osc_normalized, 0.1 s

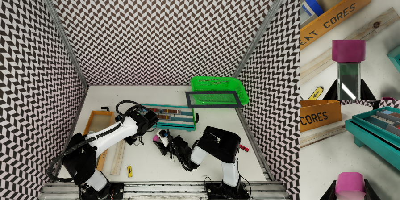R 260 33 42, 60 72 -34, 76 -65 -1, 35. L 239 186 140, 29 36 -88, 78 -63 0, 30. Camera -129 80 883, 63 -1 -77, -1 -100 1

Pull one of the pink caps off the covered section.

[0.010, 0.008, -0.015, 0.000, 0.000, 0.000, 0.49, 0.000, 0.000, 0.000, 0.000, 0.000, 0.000, 0.62]
